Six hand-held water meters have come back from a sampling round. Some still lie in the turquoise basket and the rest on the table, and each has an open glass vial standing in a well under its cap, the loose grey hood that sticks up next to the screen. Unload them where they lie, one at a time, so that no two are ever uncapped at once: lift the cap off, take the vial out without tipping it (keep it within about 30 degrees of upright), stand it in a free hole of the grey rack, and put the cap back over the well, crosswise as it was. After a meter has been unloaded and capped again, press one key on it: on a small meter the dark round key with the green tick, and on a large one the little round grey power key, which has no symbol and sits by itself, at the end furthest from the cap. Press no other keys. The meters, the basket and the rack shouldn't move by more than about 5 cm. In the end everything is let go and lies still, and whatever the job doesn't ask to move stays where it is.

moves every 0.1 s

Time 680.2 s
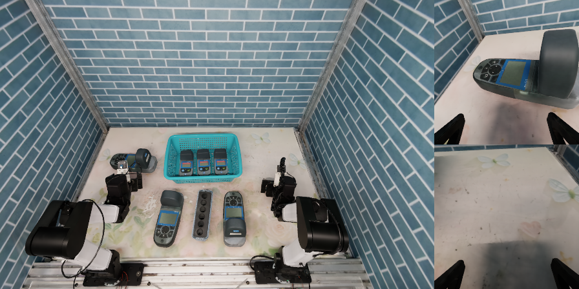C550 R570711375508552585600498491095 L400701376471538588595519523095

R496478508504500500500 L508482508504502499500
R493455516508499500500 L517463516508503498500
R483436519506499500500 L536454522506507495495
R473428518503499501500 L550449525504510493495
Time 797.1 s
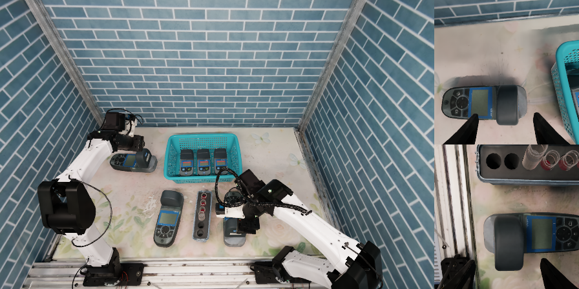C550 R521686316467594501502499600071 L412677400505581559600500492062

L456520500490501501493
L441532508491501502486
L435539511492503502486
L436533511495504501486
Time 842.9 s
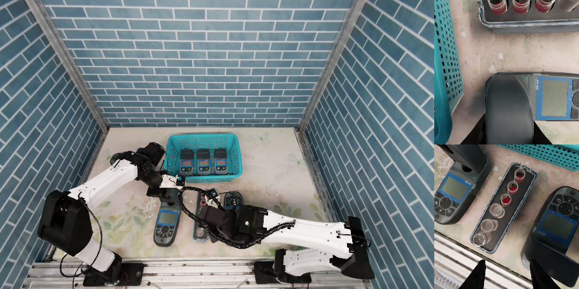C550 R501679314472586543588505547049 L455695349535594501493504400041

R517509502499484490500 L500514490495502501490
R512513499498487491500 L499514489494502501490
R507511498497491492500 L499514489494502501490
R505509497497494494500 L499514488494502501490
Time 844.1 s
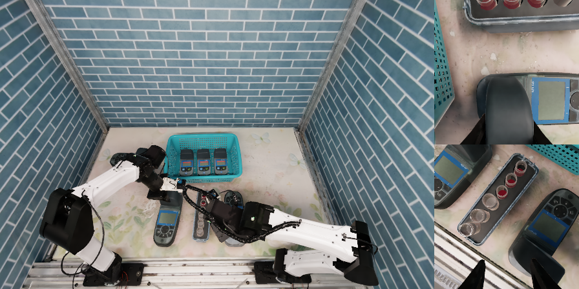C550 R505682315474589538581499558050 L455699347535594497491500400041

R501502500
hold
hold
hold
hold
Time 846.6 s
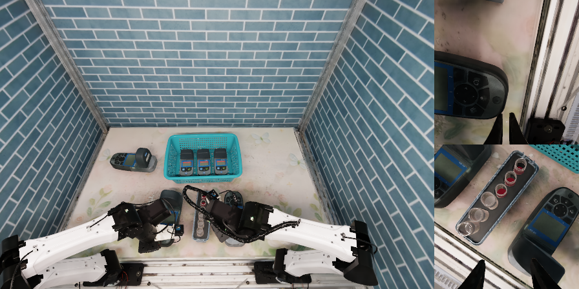C550 R505682315474589537581499558050 L450704304515599501513499401007

L502504511506495500493
L501501510506496500500
L501499509506497501500
L500499508505497501500
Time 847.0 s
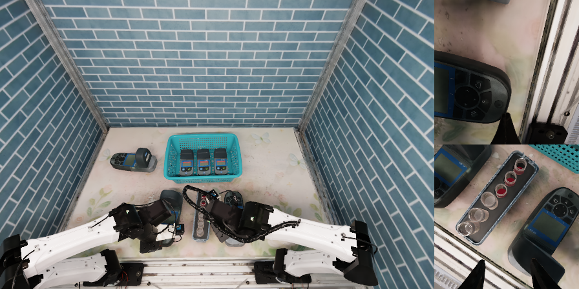C550 R505682315474589537581499558050 L450705305516599502516500401000

L500498508505498501500
L499498508505498501500
L499499507504498501500
L500499505503499500500
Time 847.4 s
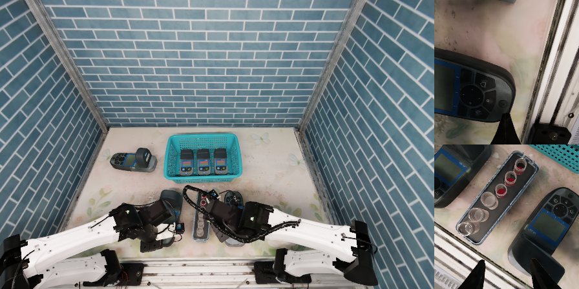C550 R505682315474589537581499558050 L450705306514599506517503402000

L501499503
L501499501
hold
hold
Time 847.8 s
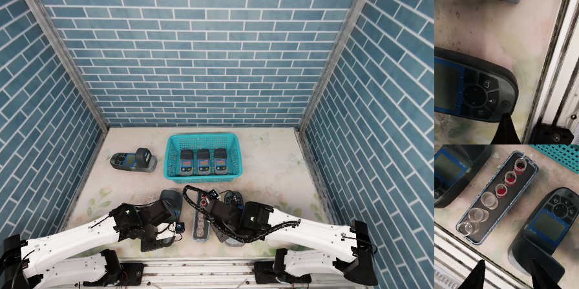C550 R505682315474589537581499558050 L450705307514599507517504402000

hold
L502503500498500503500
L504507501496500506500
L504510501495500507500
L505507503496500505500
L505502503497500503500
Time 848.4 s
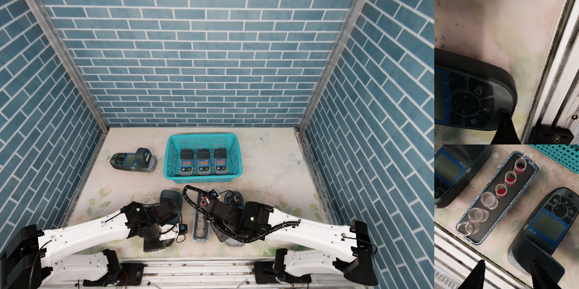C550 R505682315474589537581499558050 L450709306506600501517500401000

L505501503497500503500
L505502503497500503500
L505503503498500502500
L505503503
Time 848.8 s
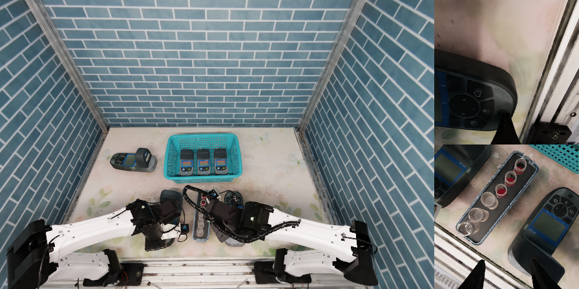C550 R505682315474589537581499558050 L450709306502600499517498401000

L505503503
L505503503
L505503503
L505503503
L505503503
L505503503
L505503503
L505503503
L505503503
L505503503
L505503503
L505503503
L510485507503500495500
L515467512506500490500
L513451511506500488510
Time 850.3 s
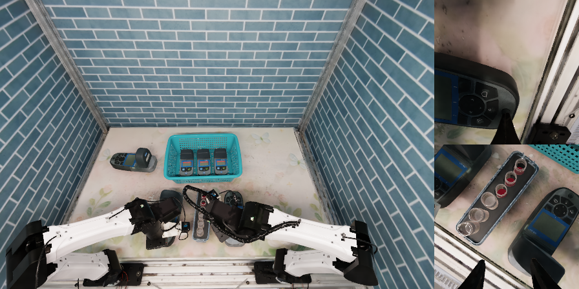C550 R505682315474589537581499558050 L453705308508600502517501401001

L507441506505500488510
L497441498502500486540
L492443493501501482532
L491451491499502481533
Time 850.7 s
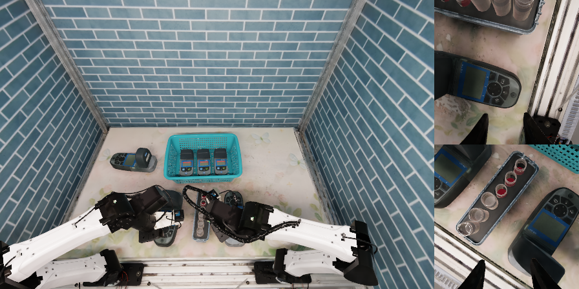C550 R505682315474589537581499558050 L453686310526596511520505402044

L495457490499504482516
L499471490497505487511
L501481491496506491500
L502489492496505494500
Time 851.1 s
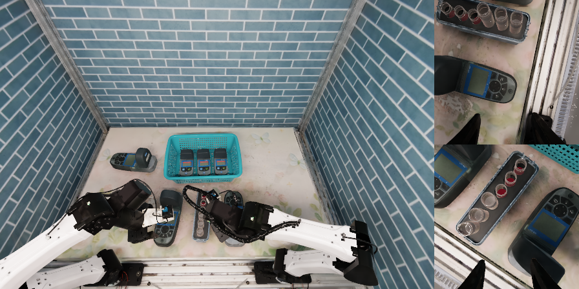C550 R505682315474589537581499558050 L451678309537592510520502402059

L502492494496504495500
L503493495498503496500
L503493497499503496500
L504493498499503497500
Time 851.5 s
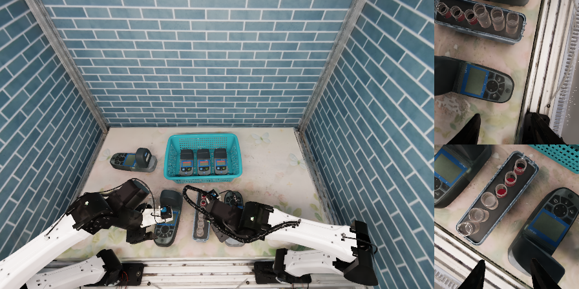C550 R505682315474589537581499558050 L451678308539592508519500402059

L504494498499503497500
L503494498499502497500
L503494499500502497500
L502496500
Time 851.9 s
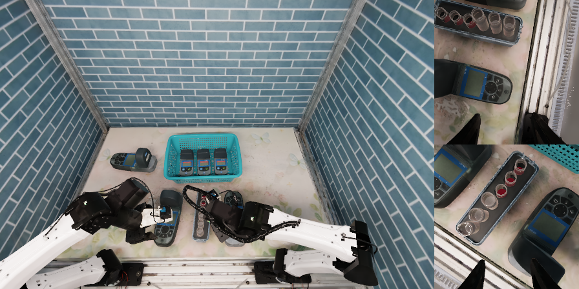C550 R505682315474589537581499558050 L452677308541591507517499402059

L501498500
hold
hold
hold
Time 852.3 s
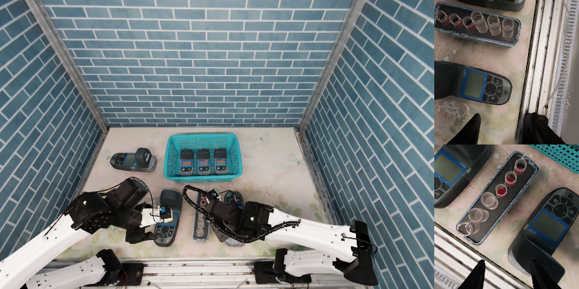C550 R505682315474589537581499558050 L452676307542591506516499401059

hold
hold
hold
hold
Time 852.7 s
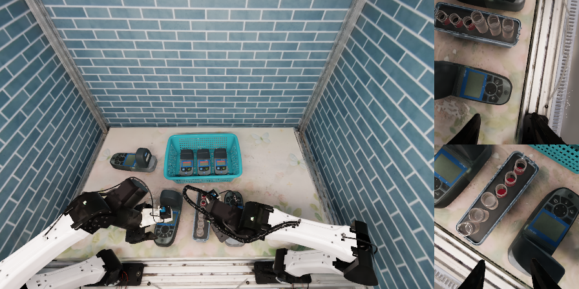C550 R505682315474589537581499558050 L452676308542591506516499401059

hold
hold
hold
hold
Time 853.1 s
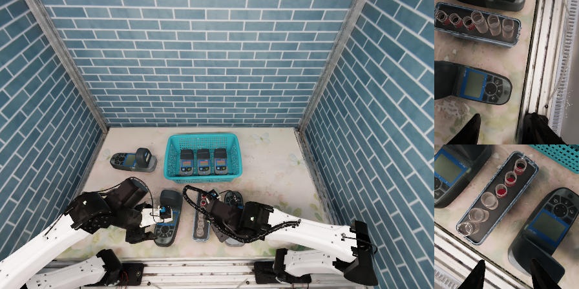C550 R505682315474589537581499558050 L452676308542591506516499401059

hold
hold
hold
hold
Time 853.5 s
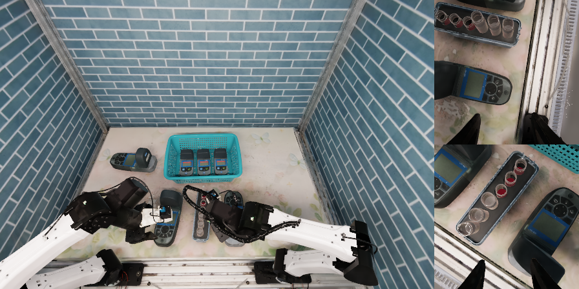C550 R505682315474589537581499558050 L452676308542591506516499401059

done
